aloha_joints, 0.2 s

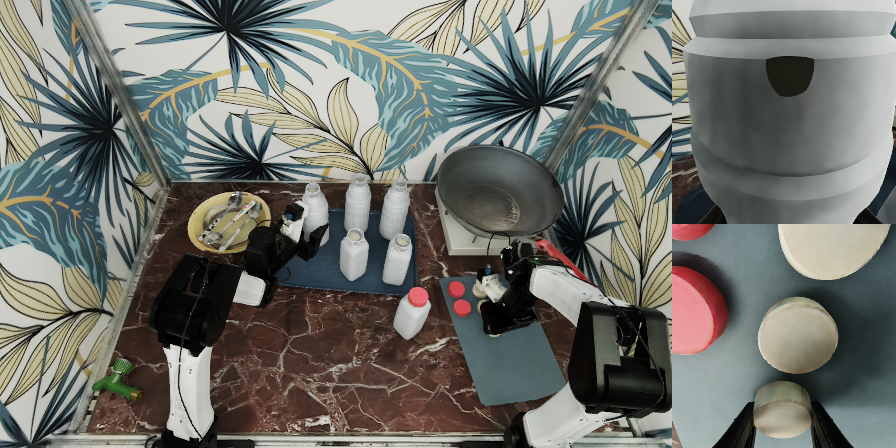R joints -5 94 54 -49 0 -21, 267 -329 24, -1 0 -100, 27 -96 -1, 38. L joints -17 118 53 61 20 3, 494 99 130, 80 -60 -7, -60 -80 -2, 59. Camera -97 51 884, 61 -1 -79, 0 -100 1
[-0.296, 2.068, 0.929, 1.071, 0.355, 0.059, 0.64, -0.094, 1.639, 0.949, -0.859, -0.003, -0.366, 0.42]

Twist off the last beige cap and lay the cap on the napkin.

[-0.296, 2.173, 1.145, 1.082, 0.258, 0.041, 0.20, -0.094, 1.639, 0.949, -0.859, -0.003, -0.366, 0.00]
